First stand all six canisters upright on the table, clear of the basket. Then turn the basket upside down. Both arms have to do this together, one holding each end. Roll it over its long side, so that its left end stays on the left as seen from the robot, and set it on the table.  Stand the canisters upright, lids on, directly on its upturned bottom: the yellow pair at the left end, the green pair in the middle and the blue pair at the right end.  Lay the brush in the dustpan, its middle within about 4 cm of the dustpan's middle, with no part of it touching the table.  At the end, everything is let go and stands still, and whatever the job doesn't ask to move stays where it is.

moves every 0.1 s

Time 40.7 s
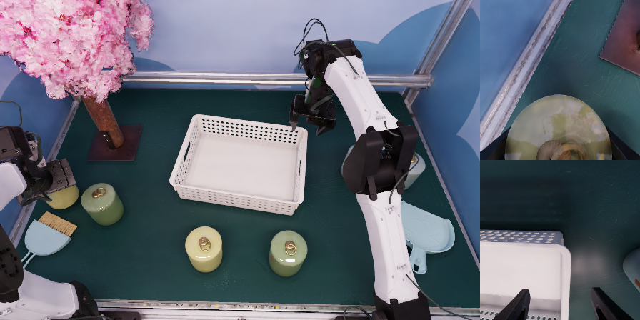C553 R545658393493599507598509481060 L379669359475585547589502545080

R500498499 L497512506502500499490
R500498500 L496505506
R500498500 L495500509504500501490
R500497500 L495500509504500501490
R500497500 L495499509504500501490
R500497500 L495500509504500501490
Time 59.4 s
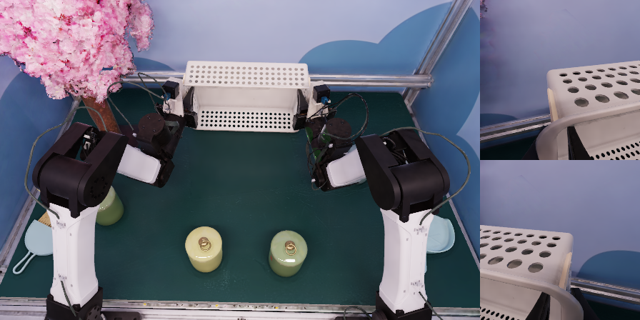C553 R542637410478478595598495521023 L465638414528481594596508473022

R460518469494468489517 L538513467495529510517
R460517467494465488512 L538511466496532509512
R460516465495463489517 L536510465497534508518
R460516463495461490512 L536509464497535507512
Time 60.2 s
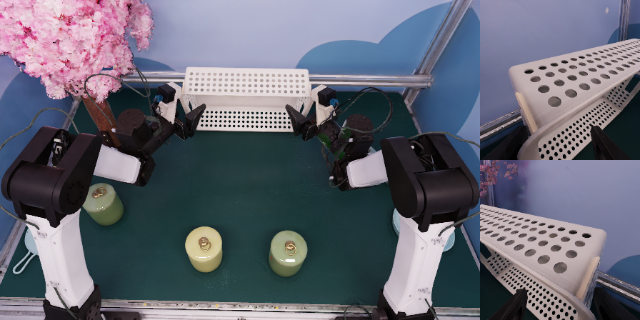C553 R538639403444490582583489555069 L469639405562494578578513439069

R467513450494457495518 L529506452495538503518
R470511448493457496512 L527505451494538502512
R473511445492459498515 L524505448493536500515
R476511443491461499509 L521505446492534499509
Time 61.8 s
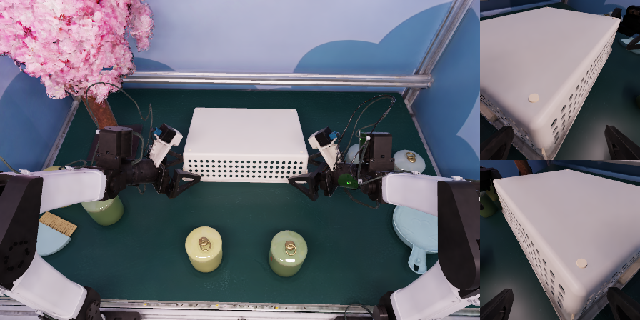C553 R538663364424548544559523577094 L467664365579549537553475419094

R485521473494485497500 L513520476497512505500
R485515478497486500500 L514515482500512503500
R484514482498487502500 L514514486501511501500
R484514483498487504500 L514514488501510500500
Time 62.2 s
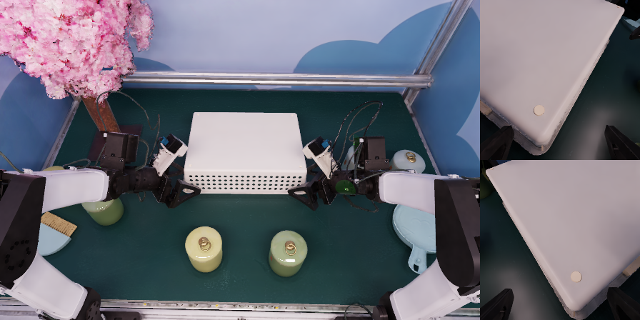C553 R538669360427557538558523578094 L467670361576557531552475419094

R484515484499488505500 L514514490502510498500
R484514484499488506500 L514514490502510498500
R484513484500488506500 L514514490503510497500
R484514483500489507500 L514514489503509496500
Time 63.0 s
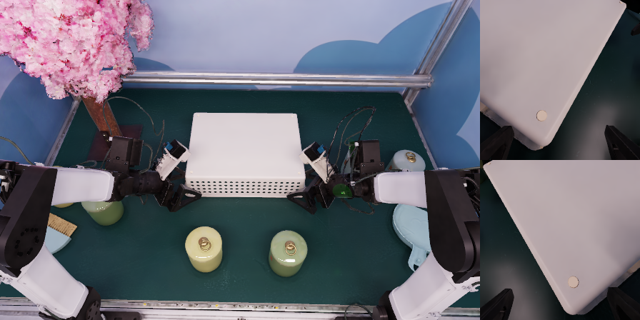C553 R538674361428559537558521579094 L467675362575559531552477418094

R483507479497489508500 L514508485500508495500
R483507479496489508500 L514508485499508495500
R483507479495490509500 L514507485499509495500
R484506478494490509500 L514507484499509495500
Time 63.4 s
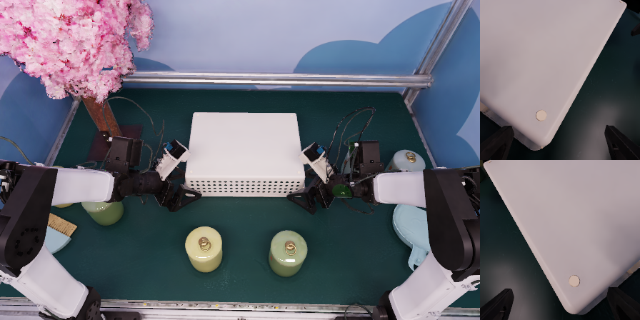C553 R538674361428558538557518580094 L467675362574559531552478418094

R484506477494490509500 L514507484499509495500
R484506477494490509500 L515507484499509495500
R484506477493491509500 L514507484499509495500
R492504473492490509500 L507505481497509494500
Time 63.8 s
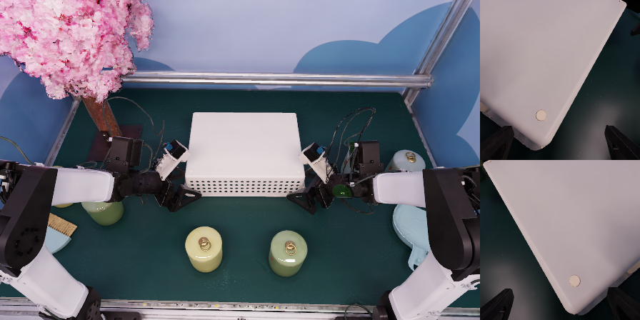C553 R538674361428558538557518580094 L467675362574559531552478417094

R499502470491490509500 L499504477496509494500
R508499470491491510500 L490501476496509494500
R515495473492493509500 L484498476496508495500
R512482481496494508500 L487487482498506496500
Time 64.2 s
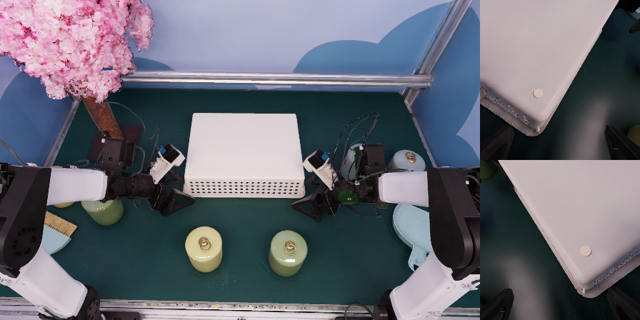C553 R541677355425560529553526581094 L463675358576559526549473417094

R505469488499495507500 L496476486500505496500
R499450495502496507500 L501460491501505497500
R499439499503497507500 L500450495502504497500
R510445507501506503500 L486454496502493501500
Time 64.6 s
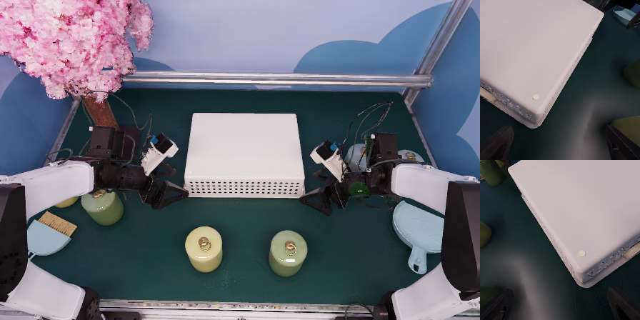C553 R543664355426559530552524582094 L461662357577559526547476415094

R520455513498514499500 L473466493500482504500
R535470521494526494500 L456483487496470507500
R547479529492535490500 L444496485493461509500
R555482534491541488500 L436505484491456510500
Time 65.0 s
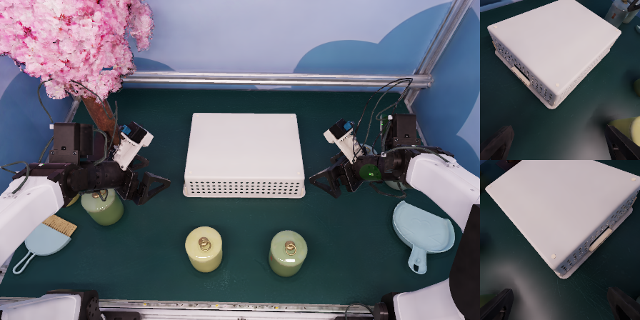C553 R552655361440567544572520567094 L448650354561562549571484432094

R558483536491544487500 L434506485491454511500
R560482537492545487500 L433505487492453511500
R562483537493546487500 L432505487493453511500
R561485537493546487500 L431505487494452511500
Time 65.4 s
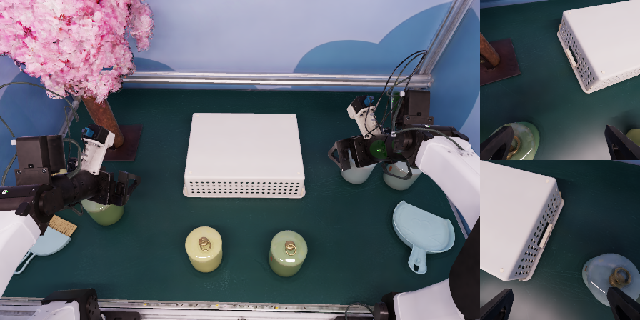C553 R568648371474578557595510530094 L428646350526569567595493471094

R560489537493545488500 L432503488495453510500
R547506530495536492500 L445516493497462507500
R535522524498527495500 L456528497499470505500
R520534511498516499500 L474538499499482503500
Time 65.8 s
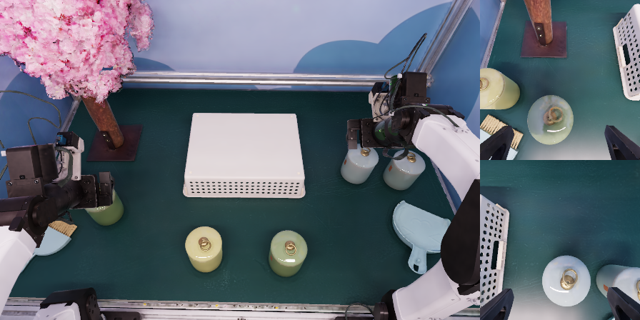C553 R581650379502583556600500496094 L414651345496574568600500505094

R510535507499509501500 L485540501499490501500
R505523505501504502500 L492522506503495500500
R503510507503502502500 L494509510505497500500
R502502509505501502500 L495501510505497501500
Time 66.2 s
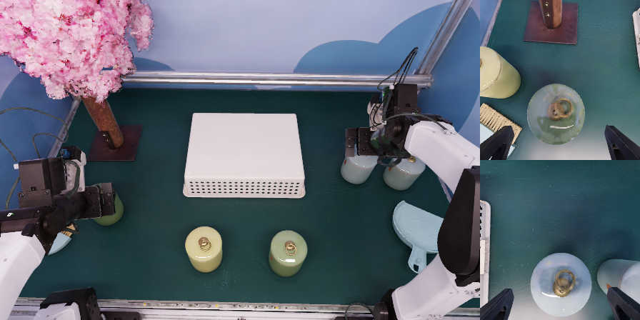C553 R583657378506585553600499491094 L412658344493575565599500510094

R501501508504501503500 L496501509504498501500
R501502506503501503500 L497503507503498500500
R501502505503501503500 L498503507503499500500
R500503504502500503500 L498503506503499500500
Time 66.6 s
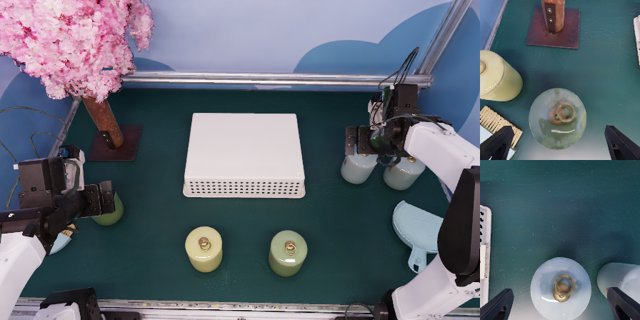C553 R583657379506583555600499490094 L412658345492574567599500512094

R500503503 L498501505
R499501502 L499499504
L499499502
hold
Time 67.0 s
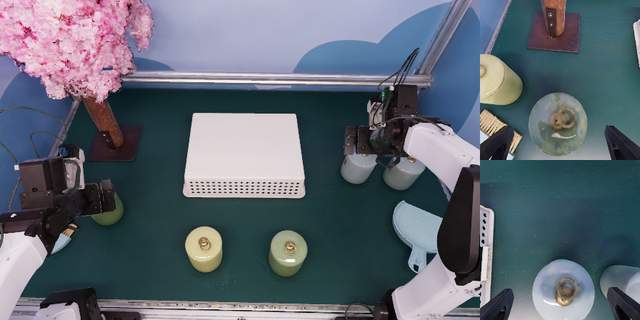C553 R583657380504583556600501491094 L411658347491572569599500512094

hold
L500502499
hold
hold
R502508500
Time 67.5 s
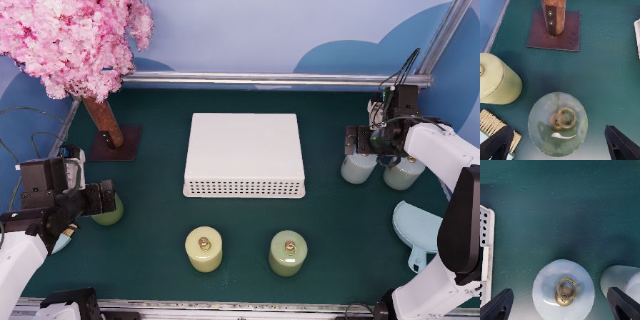C553 R583657380504583556600501491094 L411658347491573568599500512094

R504515501501500499500
R504526501
R502530502
R501529504
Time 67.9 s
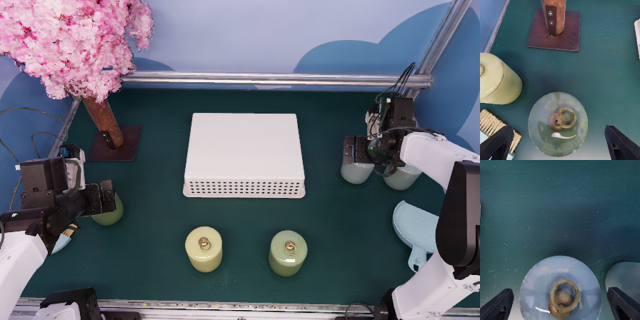C553 R583667378504584554599502490094 L411658347491573568599500512094

R500526505
R500514506503500499500
R500505506
R500495506503499499491
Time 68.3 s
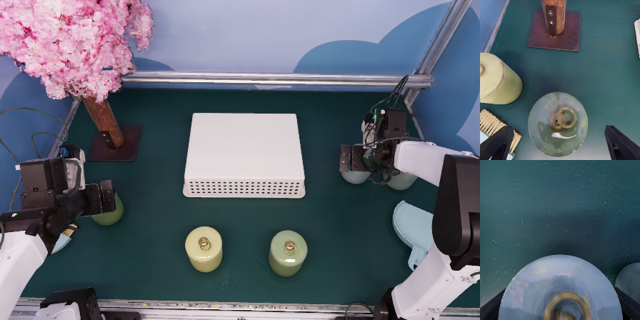C553 R583673378504584554599502490092 L411658346491573568599500512094

R500493504502499499491
R500493502501499499460
R500491502501499499460
R500492502501500499460
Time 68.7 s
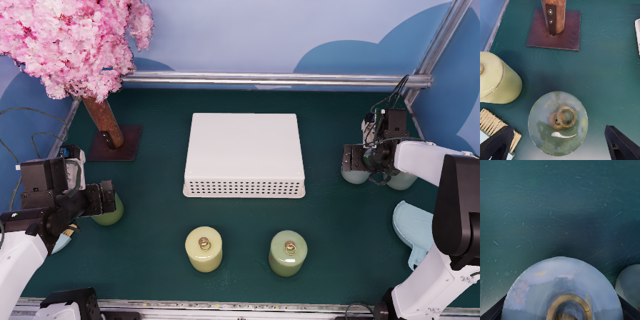C553 R583673379504584555600502490079 L411659346491573568599500512094

R500492501501500499460
R501476503502500499460
R501460505503500499490
R500436506505500498490
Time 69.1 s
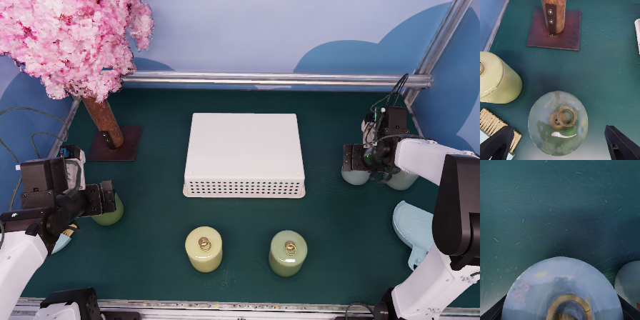C553 R583672377503586551600502490079 L411659346491573568599500512094

R499413510508500498490
R480403520511495498490
R462407526512491499490
R440429527509487499490
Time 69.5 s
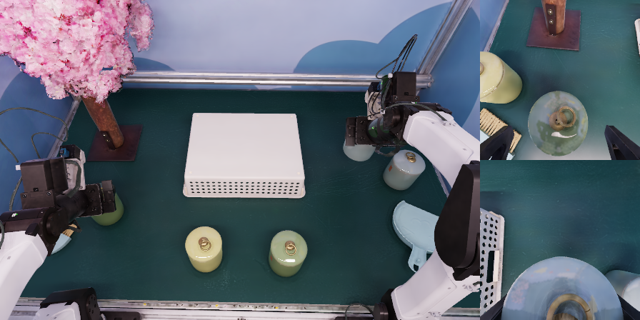C553 R577649384501582557600501496079 L411659346491573568599500512094

R427449524505485500490
R425463525502484500490
R428469526502485499490
R430465527503486500490
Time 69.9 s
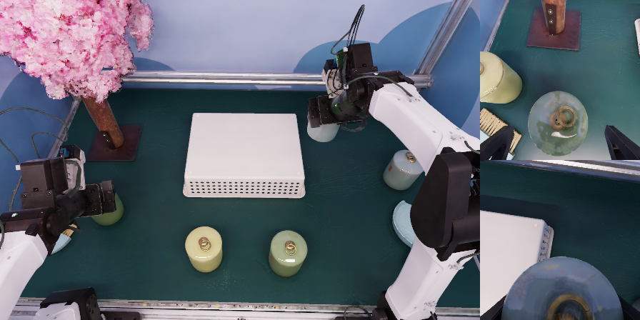C553 R553642393490583554599502515079 L411659346491573568599500512094

R429459527505486500490
R432460528508487501490
R437466527509487502490
R460488518507492501490
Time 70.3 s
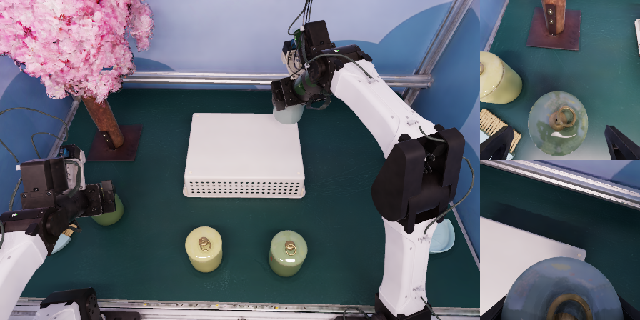C553 R531637403481581555595502530079 L411659346491573568599500512094

R479505513507496501490
R493510506506498500490
R497505507507499501490
R496493510509499502490
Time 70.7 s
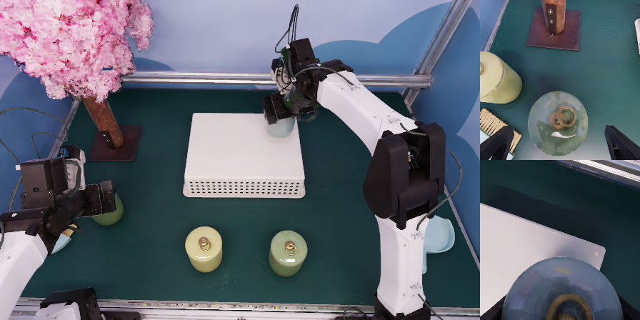C553 R528649401481585549595503532079 L411659346491573568599500512094

R495488513511499502490
R496487511509499502490
R497489507507499501490
R498488506506499500490
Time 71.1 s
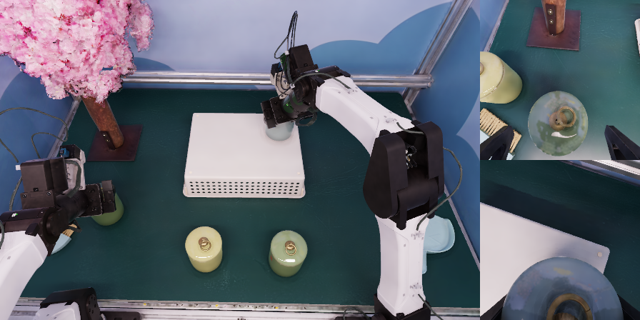C553 R528652401481585549595503532079 L411659346491573568599500512094

R499491505505499500490
R499491504504499500490
R499491503504499500490
R499491503503499499490
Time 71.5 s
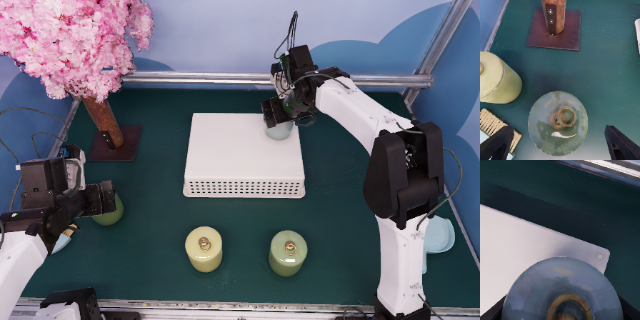C553 R528652402481584550595503532079 L411659346491573568599500512094

R499490503503499499490
R500490503503499499490
R499490502503499499490
R499490503503499500490
R499491502503499500490
R499491502503500500490
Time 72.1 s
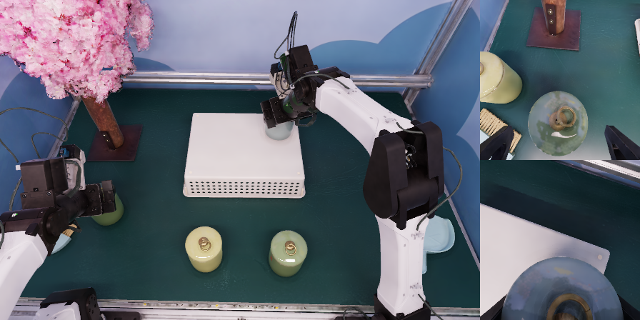C553 R528652402481584550594502533079 L411659346491573568599500512094

R499491502
R500491503
R501491503
R500491503
R499492502
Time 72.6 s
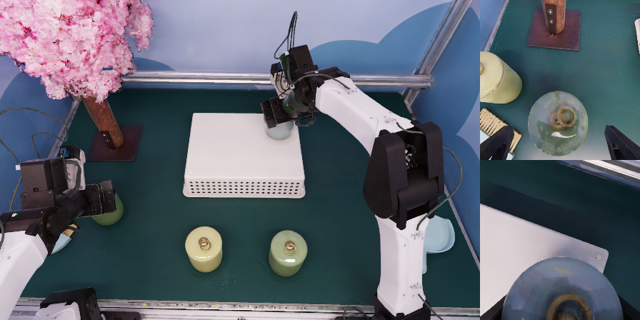C553 R528652402482584550595501532079 L411659346491573568599500512094

R499491502
R499492502
R499492502
R499493502
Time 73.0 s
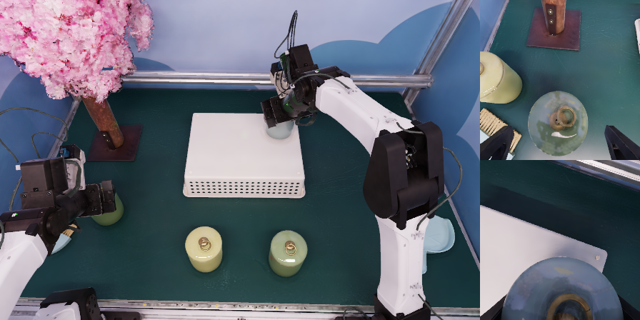C553 R528651402482584551595501532079 L411659346491573568599500512094

R499494502
R499494501
R499495501
R500496501
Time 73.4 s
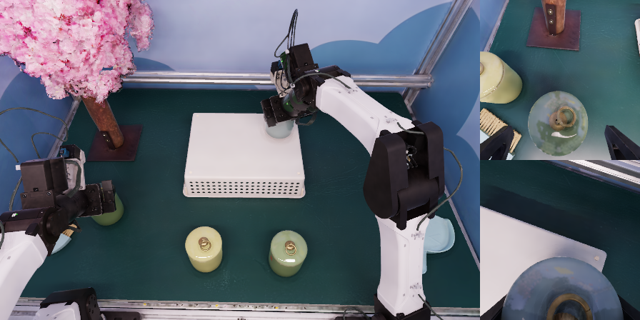C553 R528651402482584551595501532079 L411659346491573568599500512094

R500497501
R499498501
hold
hold
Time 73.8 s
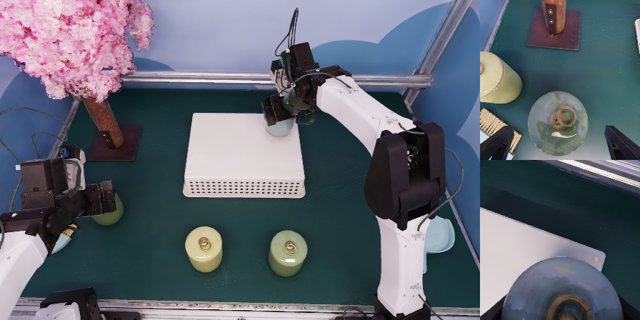C553 R528650403481583552595501532079 L411659346491573568599500512094

hold
R500509501 L498498509
R500517501 L496496517502500500500
R500517500 L496504518503500501500
R501519496 L497515514504501501500
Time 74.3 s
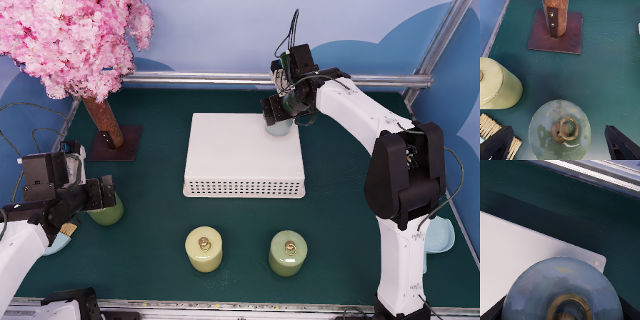C553 R528651404481582554595501532079 L410659350491573567599500513094

R501515495497499499515 L499524507503501500500
R501512496498499499515 L500529503
R501512495497500499514 L501532501
R503518491494500498500 L502531500501501501500
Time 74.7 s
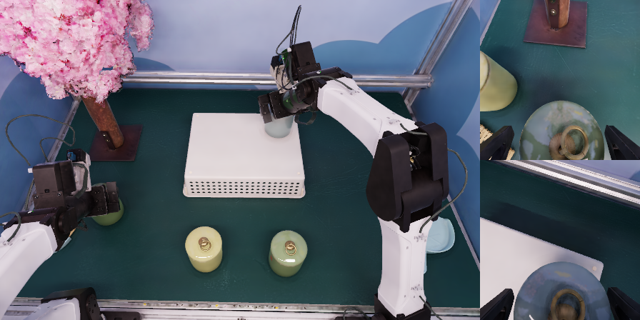C553 R527647405479579558595501532093 L410668350490574567599500514094

R505517487490500496500 L502521500
R506509485489500496500 L502512500501501500500
R505490486490500496500 L502503501502501500491
R504474489492500497500 L503503499501502500491
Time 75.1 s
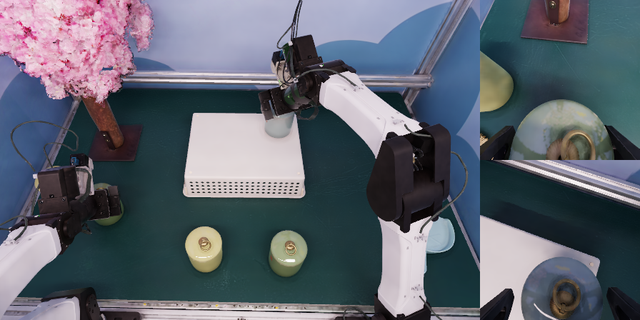C553 R527641404479579557595501532093 L410671351490573568599500514088

R503471479492497497500 L503503498500501500460
R503480467490496496500 L503503497500501500460
R503504442486491494500 L503504496499501500460
R502511425487488493500 L503505496498501500460
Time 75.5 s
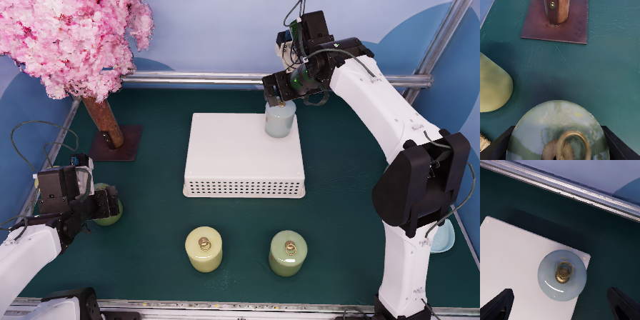C553 R529629397479580557594500535093 L410671351491573568599500513079

R500517411488485494500 L502489498500501500460
R498519410489483494500 L501473501502501501490
R498525415489483494500 L515455508504504501490
R498531419489484494500 L529439519507507502490
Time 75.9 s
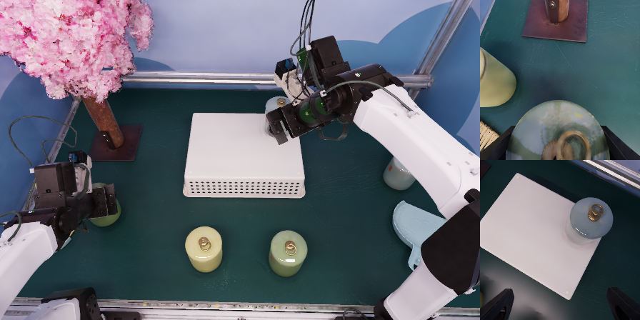C553 R528628369474583550587499549093 L412666350491575566599501512079

R499538419489484493500 L550435527509511501490
R499539419489484493500 L561441528508512499490
R500536420489485494500 L564452526505511498490
R501535421490485494500 L563458526503510498490
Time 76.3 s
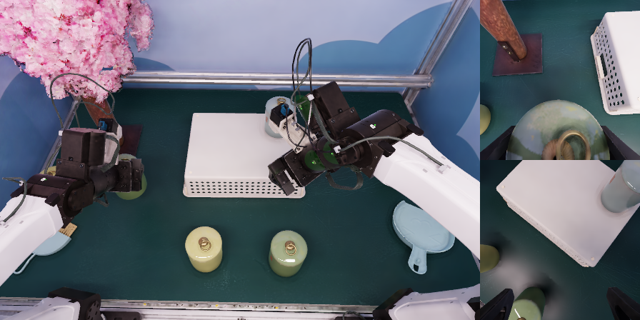C553 R526634345469585542578498562093 L433649358504572570600501493079

R501535420489486493500 L563459530503510498490
R502536419489486492500 L564457535505511497490
R503548436490490493500 L564460541506511497490
R507560453491495492500 L565464544506512497490
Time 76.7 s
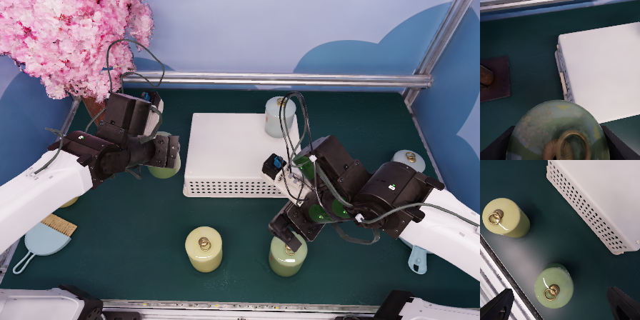C553 R523641321462586533565500576093 L455640369515572567598500478079

R510562474491500491500 L564470548506513498490
R508554488493502492500 L564473550505514498490
R505535496495502494500 L565475551505515498490
R504523498496502495500 L566476550505517498490
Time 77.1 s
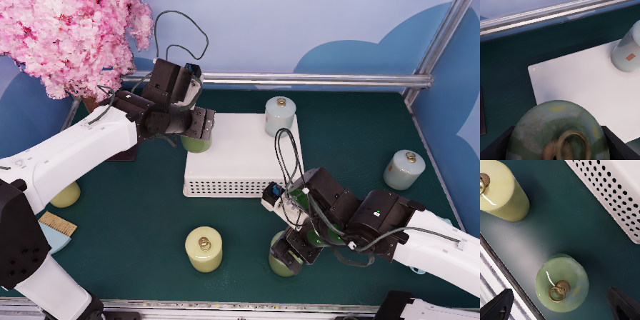C553 R524653317464589530565501576093 L474636385523573565594500466079

R504516497496501495500 L567475549505518497490
R506517496495501494500 L567475547505518498490
R508518495495501493500 L562481543506517498490
R508518494494501492500 L557487538507516498490
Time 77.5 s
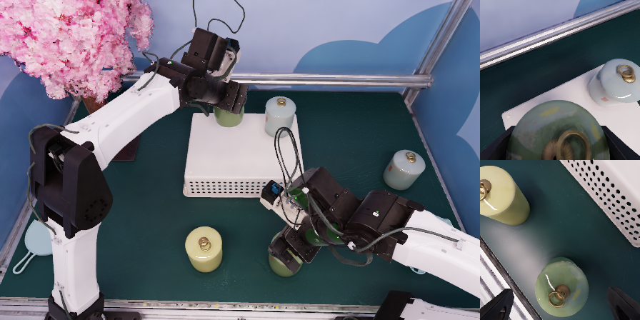C553 R524653318464588530565501576093 L494633402533571563588500453079

R508517494495501493500 L539504522506512498490
R507513495496501494500 L524516511505508498490
R506507495497500497500 L513517502504505498490
R503503497 L512511503505503497490
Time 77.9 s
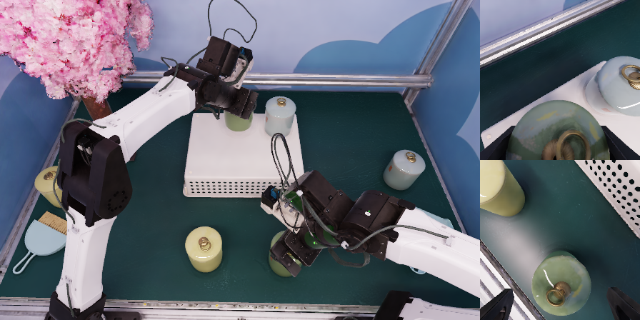C553 R525657317468591527566501575093 L498643405534574558586501448079

R501501498 L512504504506503496490
L513502505507503496490
L511505503505503497490
L510506500503503498490
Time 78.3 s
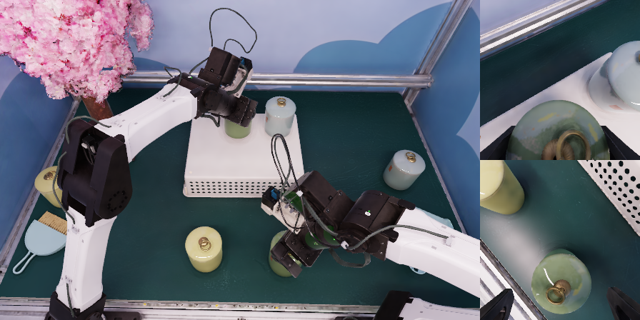C553 R526657316469591527566501575093 L498649404534575557586501448079

L510504500502503498490
L510505500502503499490
L510502501502503498490
L510501501503503498490
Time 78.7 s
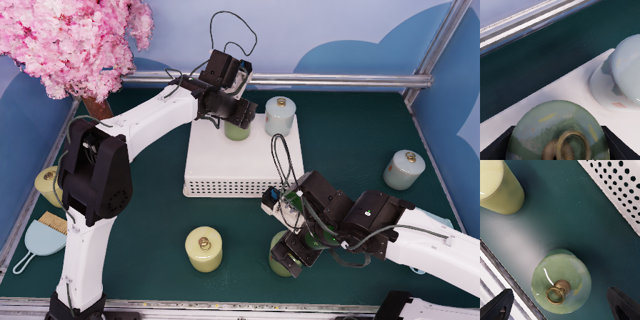C553 R526657316469591527566501575093 L498650404533575557586501448079

L510501501503503498490
L510501501503503498490
L510501501502503498490
L510501500502503498490
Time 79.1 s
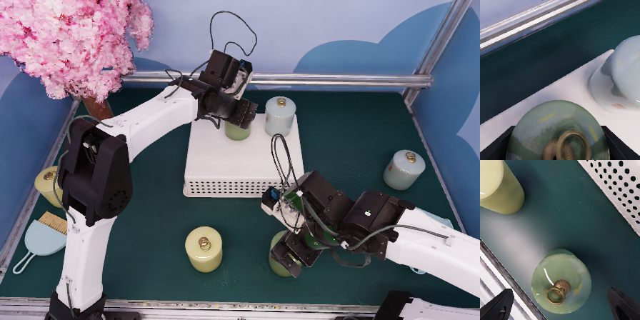C553 R526657316469591527566501575093 L498650404534575557585501448079

L509501500502503499490
L507501500
L505501500
hold
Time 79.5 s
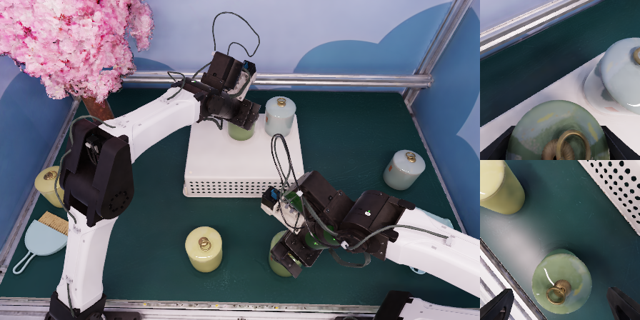C553 R526657316469591526566501575093 L501650404536573557584501446079

hold
hold
hold
R499507502 L499505500
R497515503502500501500 L499510500
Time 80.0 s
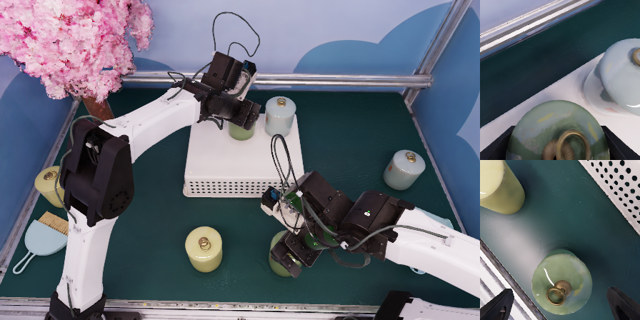C553 R526658316469591526566501575093 L501650405537573558584501446079

R497524503 L499510500
R497527504 L498511498
R496526506502500502500 L496511497498499502515
R496524506503500502500 L496511496497499502515
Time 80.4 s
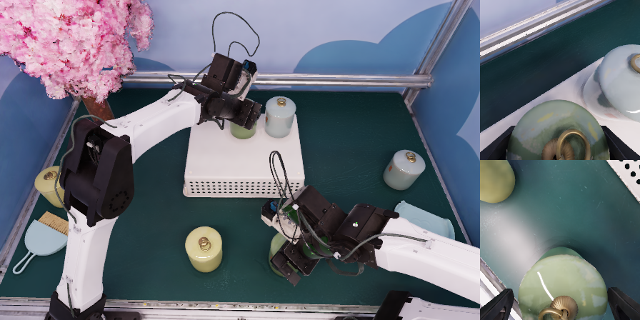C553 R527669315471592525566501575093 L502651406538571559584501445086

R496514505503500502500 L495512495496499502514
R496505504503500502500 L494511494496499503500
R495497505503500502492 L494501493495499503500
R497496505502500502492 L494489492495499503500
